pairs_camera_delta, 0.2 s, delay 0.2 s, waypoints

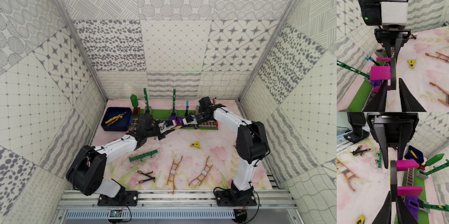R 83 83 847, -87 39 31, -30 -91 30, 10. L 22 92 813, 84 -8 54, 29 91 -31, 24. Camera 878, 0 -64 -76

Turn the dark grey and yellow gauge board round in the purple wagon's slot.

R: position x=-1 y=+0 z=+0 rotation rx=+0.3 ry=+0.3 rz=+0.3 grip=-10 | L: position x=+0 y=-2 z=+0 rotation rx=+0.3 ry=+0.2 rz=-0.3
